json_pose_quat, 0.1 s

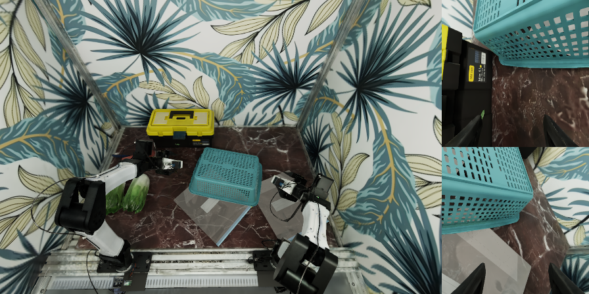R 287 -347 138, 76 37 -53, 65 -43 63, 69. L 411 147 104, 47 -61 -64, -78 5 -62, 69. Camera -109 -63 883, 62 -2 -79, -1 -100 1
{"right": {"position": [0.287, -0.347, 0.138], "rotation": [0.093, 0.699, 0.527, 0.475], "gripper": 0.069}, "left": {"position": [0.411, 0.147, 0.104], "rotation": [0.008, -0.545, 0.724, -0.424], "gripper": 0.069}}

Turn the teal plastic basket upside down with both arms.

{"right": {"position": [0.282, -0.362, 0.143], "rotation": [0.102, 0.748, 0.491, 0.434], "gripper": 0.070}, "left": {"position": [0.415, 0.147, 0.138], "rotation": [-0.012, -0.574, 0.686, -0.447], "gripper": 0.070}}
